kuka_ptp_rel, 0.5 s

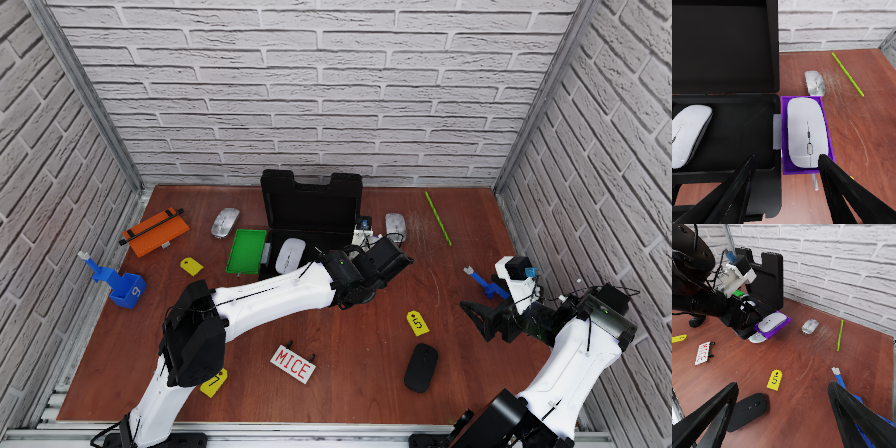R joints -48 64 56 -74 -66 -81, 236 -334 243, 72 56 -41, 61 -79 -1, 92. L joints -60 124 110 -41 -38 -44, 360 -111 161, 74 -8 -66, -8 -100 2, 68. Camera -119 -43 881, 63 -1 -77, 0 -100 2

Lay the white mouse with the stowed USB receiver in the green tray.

R: GRIP(92.2)
L: PTP_REL {A1 8.91, A2 -8.29, A3 -8.89, A4 -1.14, A5 10.94, A6 9.01}
L: GRIP(69.2)
